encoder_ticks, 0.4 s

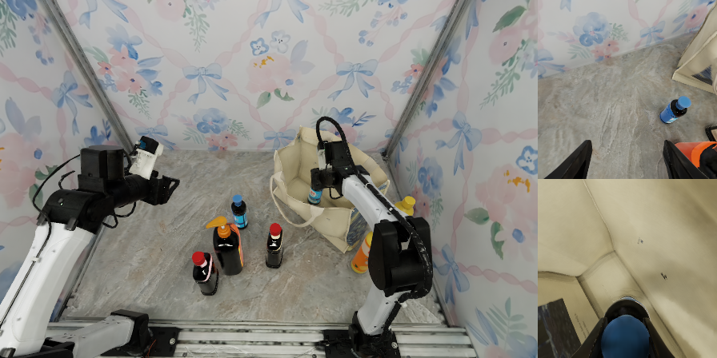R joints 10 102 82 -29 -1 -1, 474 -222 159, 64 12 -76, 18 -98 0, 30. L joints -8 66 80 -50 10 8, 323 226 326, 75 -29 -59, -37 -93 -2, 65. Camera -112 -52 856, 64 1 -77, 1 -100 0
2165,3204,2977,1717,2040,2041,30,1955,2796,2955,1479,2160,2140,65

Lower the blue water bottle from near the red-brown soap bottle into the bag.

2165,3217,2971,1707,2039,2042,0,1955,2796,2955,1479,2160,2140,65
